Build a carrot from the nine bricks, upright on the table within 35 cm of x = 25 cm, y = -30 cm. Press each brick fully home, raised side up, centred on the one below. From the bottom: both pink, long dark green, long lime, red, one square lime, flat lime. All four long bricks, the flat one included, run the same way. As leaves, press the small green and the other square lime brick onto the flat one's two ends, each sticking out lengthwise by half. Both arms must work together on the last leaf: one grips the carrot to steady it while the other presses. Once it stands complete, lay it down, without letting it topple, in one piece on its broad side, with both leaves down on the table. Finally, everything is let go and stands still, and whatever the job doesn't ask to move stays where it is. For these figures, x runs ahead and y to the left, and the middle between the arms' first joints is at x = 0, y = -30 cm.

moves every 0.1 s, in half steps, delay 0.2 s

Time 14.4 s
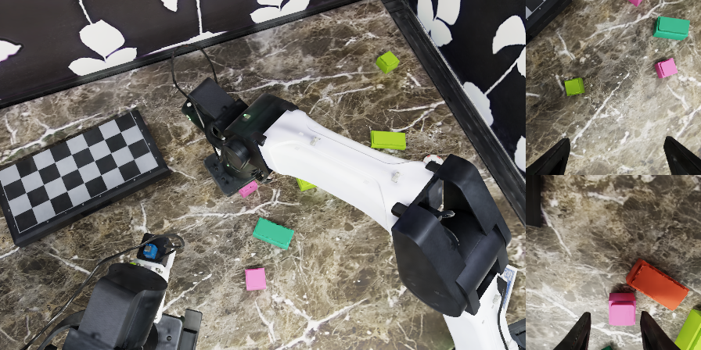C567 R483682328486597519582501558044 L460658269510590542597500476086

L503496503
L501498503
hold
hold
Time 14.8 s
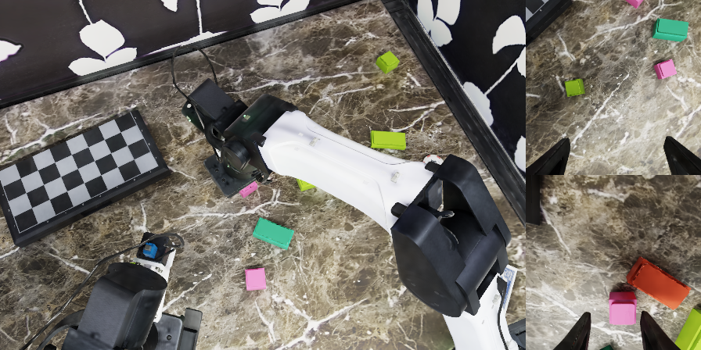C567 R483682328486597519582501558044 L460658269511590542597500476086

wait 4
R508508501498498499500
R518518503497496497500
R519528501496496494500
R515532501496496494500
R511534504496498494500
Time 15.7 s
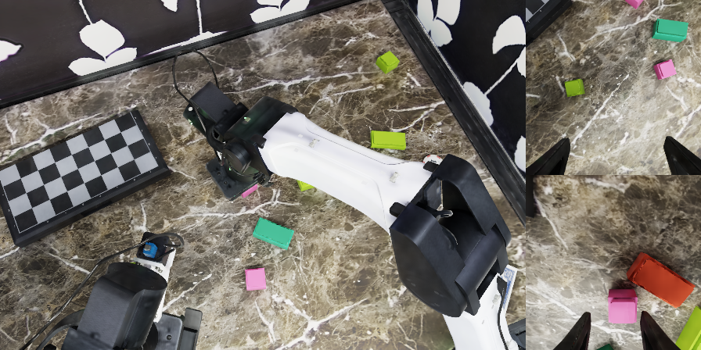C567 R485684326488598516581501558044 L460658269511590542597500476086

R511540504494498493500
R509538504496498494500
R507532503496498494500
R504520506
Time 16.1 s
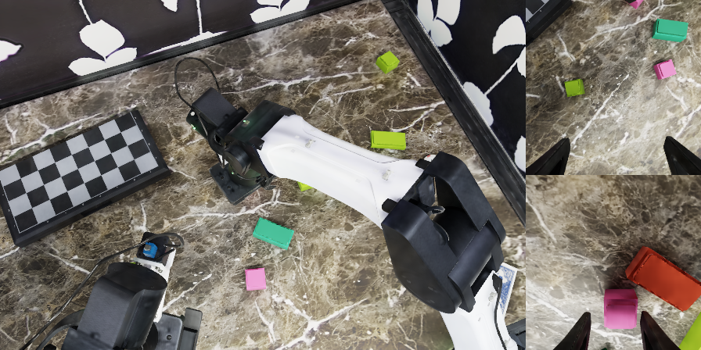C567 R486688326491599513581500559044 L460658269511590542597500476086

R502514507
R501508509
R501504509
R501504509502498501495
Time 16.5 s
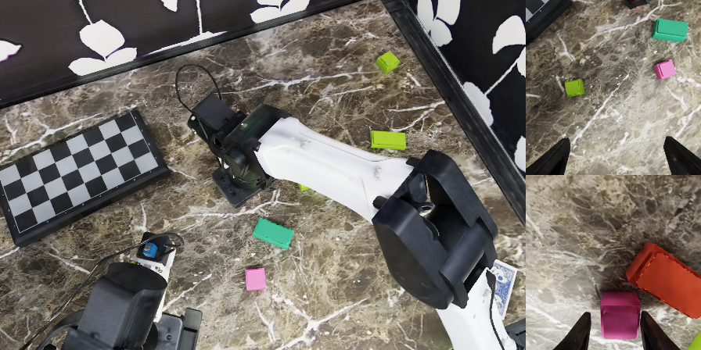C567 R487691325492599512581499559044 L460658269511590542597500476086

R501504509502498501495
R501504509502498501460
R500504506502498501460
R501504503500500500471
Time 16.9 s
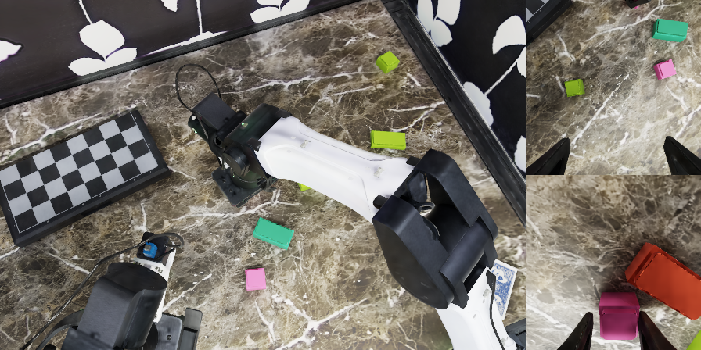C567 R487691326492599512581499559030 L460658269511590542597500476086

R503504499498500499471
R505486498498500499471
R507466494497500497490
R506442483498488499490
R502418473499476502490
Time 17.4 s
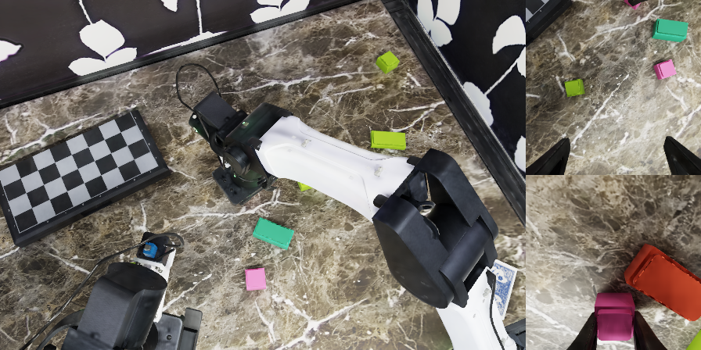C567 R487690326492599511580499560030 L460658269511590542597500476086

R502418443502450505490
R502412422507430509490
R505426401508412512490
R501446394508402512490
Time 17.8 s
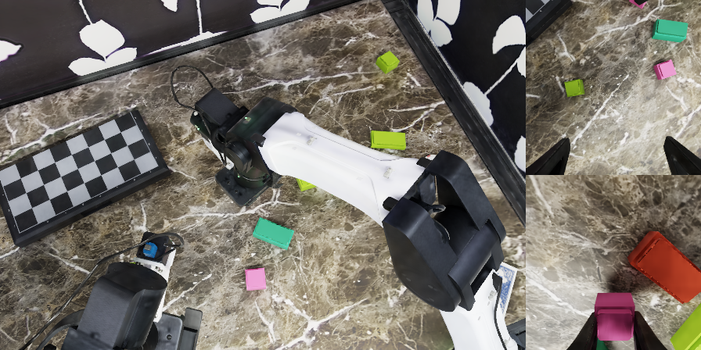C567 R490684321492599509569499572030 L460658269511590542597500476086

R499466395508398512490
R501476396511398511490
R499480399512408513490
R495480404513418516490
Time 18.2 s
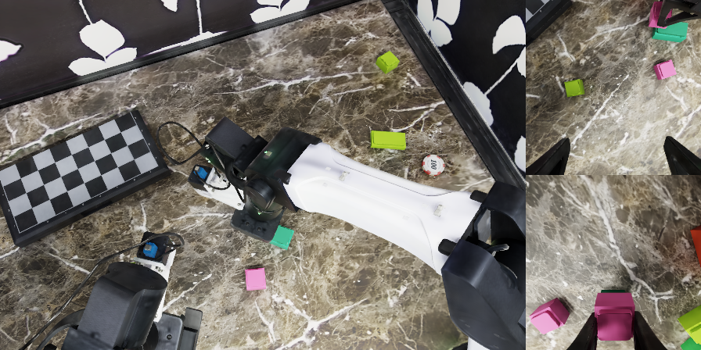C567 R492682303488599504528500596030 L460658269511590542597500476086

R488488425510444512490
R483496442505468510490
R485494467504486508490
R490490481502494507490
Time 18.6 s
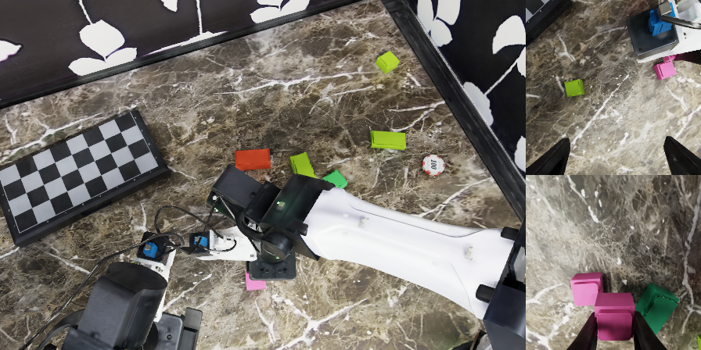C567 R493683290485599502495497600030 L460658269511590542597500476086

R493484491502498507490
R494482493502498507490
R495482492502498507490
R497482490500498506490
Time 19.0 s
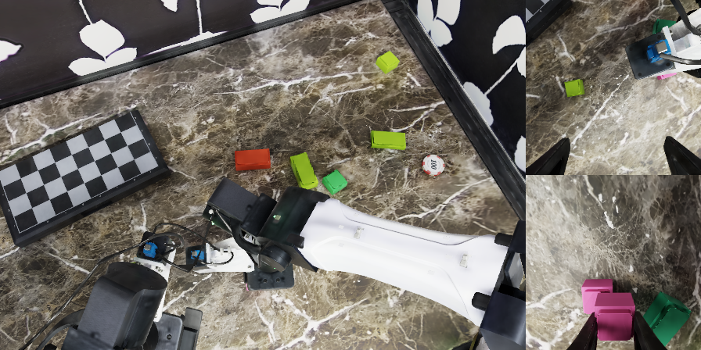C567 R492684289484599502493497600030 L460658269511590542597500476086

R496482492
R496484494
R498492495
R500498496
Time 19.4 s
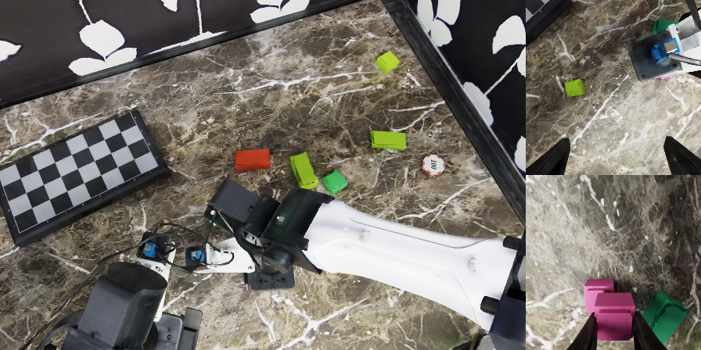C567 R492682288482598503493496600030 L460658269511590542597500476086

hold
hold
hold
hold
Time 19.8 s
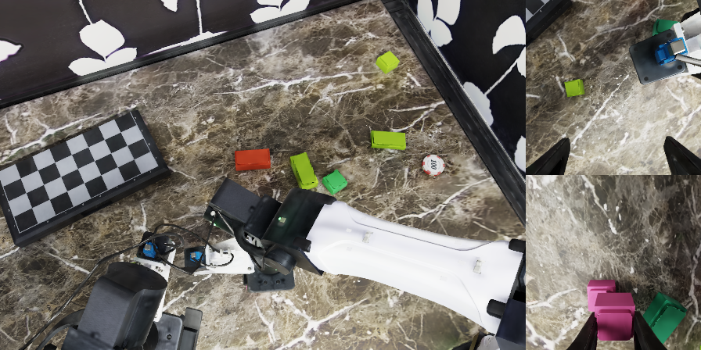C567 R491682288481598502492496600030 L460658269511590542597500476086

R503504493500500496490
R504508484500502494490
R505512481498502493490
R508516484498504493490
R511516493498506493490
R509514499498506493490
R506510502500506494490
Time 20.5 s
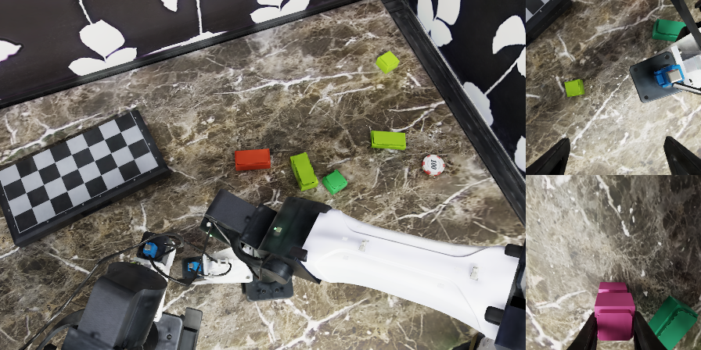C567 R491683284483598500490498600030 L460658269511590542597500476086

R506510502500504494490
R506510502500504494490
R505510504500504496490
R505510504501504496490
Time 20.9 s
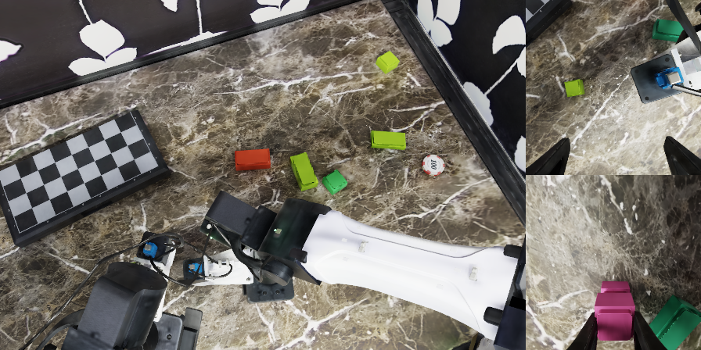C567 R492683284483599500491498600030 L460658269511590542597500476086

R503508503
R503508503
R502508501
R500504500
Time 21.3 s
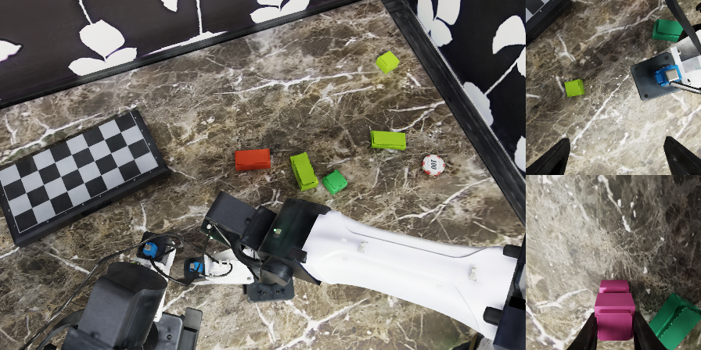C567 R492683285484599501492498600030 L460658269511590542597500476086

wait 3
R498504499
R498506499
R500506500
R500506500
R500504500
